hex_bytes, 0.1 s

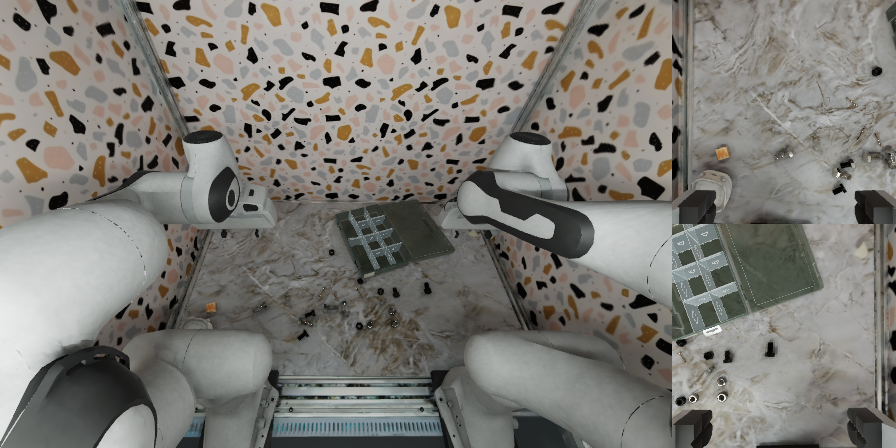R 367 572 453, -1 100 -3, 100 1 -1, 78. L -241 575 451, 0 100 -2, 100 0 3, 78. Camera 894, 1 76 65, 100 -1 0

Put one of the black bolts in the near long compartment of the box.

7F878C8B480080080003885678C7B18007FD800000
